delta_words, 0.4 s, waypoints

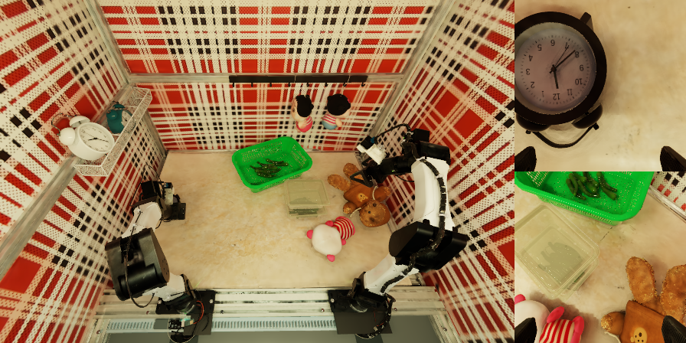R 382 588 493, -48 75 46, 70 1 72, 94. L -358 803 434, -5 91 42, 100 2 7, 94. Camera 880, 0 77 64, 100 -1 0

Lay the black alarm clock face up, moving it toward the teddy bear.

R right 0 tipaway 0 open 1 L left 47 away 23 ccw 5 tipright 2 open 1
